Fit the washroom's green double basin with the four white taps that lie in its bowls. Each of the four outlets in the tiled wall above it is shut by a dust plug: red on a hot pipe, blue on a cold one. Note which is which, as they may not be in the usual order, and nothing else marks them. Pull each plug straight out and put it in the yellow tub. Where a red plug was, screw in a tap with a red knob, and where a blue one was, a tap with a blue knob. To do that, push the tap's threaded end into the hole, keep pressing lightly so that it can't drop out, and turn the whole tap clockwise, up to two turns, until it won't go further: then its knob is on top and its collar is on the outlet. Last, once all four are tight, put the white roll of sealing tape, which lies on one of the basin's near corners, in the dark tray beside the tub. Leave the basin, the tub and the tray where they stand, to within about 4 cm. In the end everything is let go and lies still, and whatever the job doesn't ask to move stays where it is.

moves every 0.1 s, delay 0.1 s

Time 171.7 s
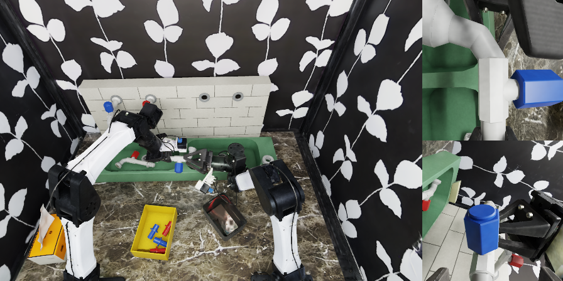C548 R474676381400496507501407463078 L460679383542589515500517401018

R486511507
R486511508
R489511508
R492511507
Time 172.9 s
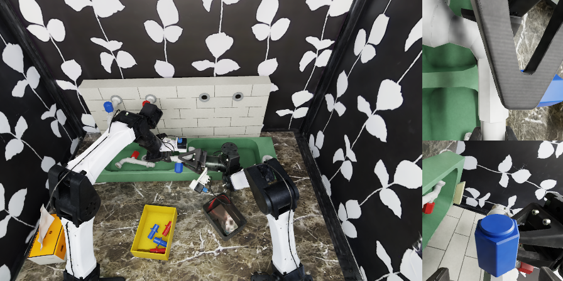C548 R469679383400498508499406465078 L460679383542590515500517401018

hold
hold
hold
R500500498500499500462
R500499497500499500462
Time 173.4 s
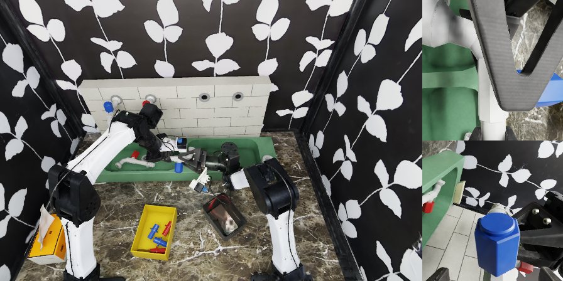C548 R469679383400498509499406465070 L460679383542590515500517401018

R500499497500499500460
R500499497500500500460
R500499497500500500468
R501500498500500500480
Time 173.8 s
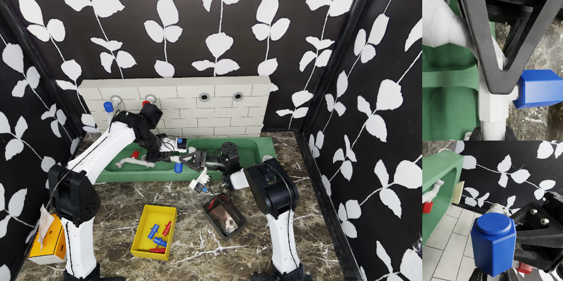C548 R469679383400498508499407464021 L460679384542590515500517401018

R501500498500500500480
R501500498500500500480
R501500498 L501499500500500500523
R501500498 L501499500500500500523
R501500498 L501499500500500500519
R500497500
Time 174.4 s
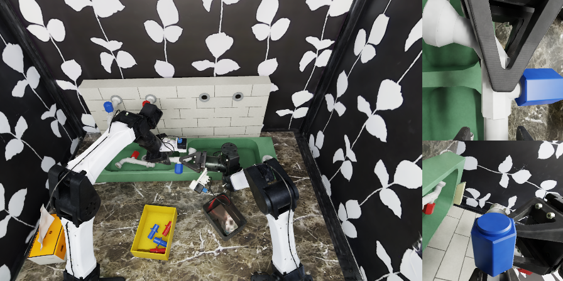C548 R469680383400498508499406466021 L460679384542590515500517401039

R500495500
R500495500
R500496500 L495486498
R500496500 L489472496
R500496500 L485464494
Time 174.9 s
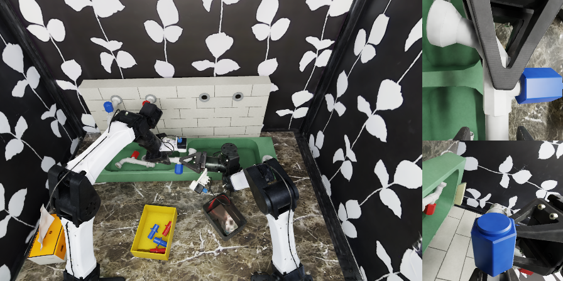C548 R469680383400498508499406466021 L460677384542590516500517401039

R500496500 L477468485500498497500
R500496500 L473476474499497494500
R500496500 L477484472498497494500
R500496500 L476494484502497495505
